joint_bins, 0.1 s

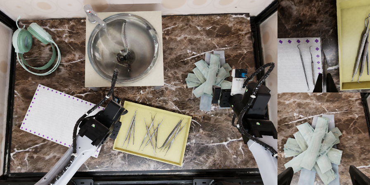R joints -5 89 54 -16 -3 -5, 401 -331 115, 63 0 -78, 1 -100 1, 94. L joints -34 99 65 -53 -2 -12, 261 135 67, 7 0 -100, -38 -93 -2, 6. Camera 282 2 885, 13 1 -99, -1 -100 -2

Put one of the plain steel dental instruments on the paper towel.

128 128 128 128 128 128 255 137 122 119 130 129 135 0
